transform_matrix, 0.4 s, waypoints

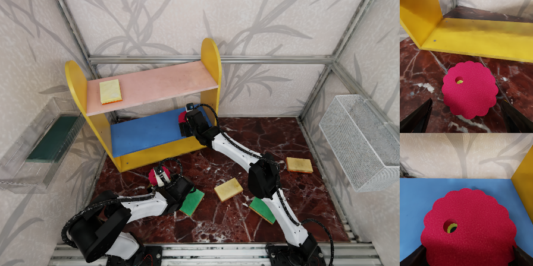R 544 105 164, 81 29 -51, 34 -94 1, 83. L 284 233 65, 74 44 -51, 50 -87 -2, 93. Camera -116 60 879, 64 0 -77, 0 -100 0
right matrix: 0.479 0.345 0.807 0.544 0.182 -0.939 0.293 0.105 0.859 0.006 -0.513 0.164; gripper: 0.083
left matrix: 0.452 0.499 0.739 0.284 0.238 -0.866 0.439 0.233 0.860 -0.023 -0.510 0.065; gripper: 0.093

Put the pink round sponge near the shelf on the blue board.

right matrix: 0.485 0.353 0.800 0.543 0.189 -0.936 0.298 0.106 0.854 0.007 -0.521 0.163; gripper: 0.094
left matrix: 0.440 0.494 0.750 0.300 0.257 -0.869 0.422 0.231 0.860 0.007 -0.510 0.041; gripper: 0.094
